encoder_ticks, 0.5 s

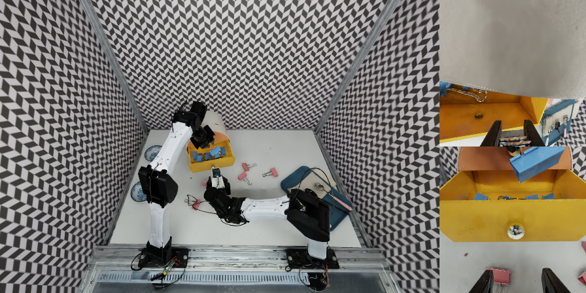R joints 69 111 65 17 53 23, 302 95 142, 93 20 -31, 21 -98 1, 46. L joints -18 119 130 -78 13 -52, 437 120 230, 26 -34 -90, 46 -78 43, 20. Camera -103 64 880, 63 1 -78, 1 -100 -1
2830,3314,2792,2244,2652,2307,46,1838,3402,3524,1162,2201,1457,20

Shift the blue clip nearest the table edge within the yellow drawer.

2830,3314,2792,2244,2652,2307,46,1814,3439,3584,1131,2153,1138,4
